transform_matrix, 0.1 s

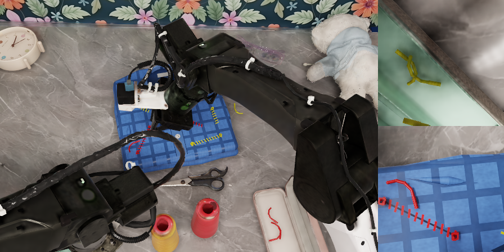R 388 59 84, -1 51 -86, 99 9 4, 19. L 154 171 59, 11 23 -97, -65 -72 -24, 2. Camera 1 -3 702, 52 -1 -85, 0 -100 1
right matrix: -0.103 0.995 -0.011 0.388 0.858 0.094 0.506 0.059 0.504 0.043 -0.863 0.084; gripper: 0.019
left matrix: 0.752 -0.650 0.107 0.154 -0.655 -0.721 0.226 0.171 -0.070 -0.240 -0.968 0.059; gripper: 0.002

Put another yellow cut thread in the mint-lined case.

right matrix: -0.121 0.989 -0.083 0.374 0.824 0.147 0.548 0.070 0.554 -0.002 -0.832 0.088
left matrix: 0.752 -0.650 0.107 0.154 -0.655 -0.721 0.227 0.170 -0.071 -0.241 -0.968 0.062; gripper: 0.001
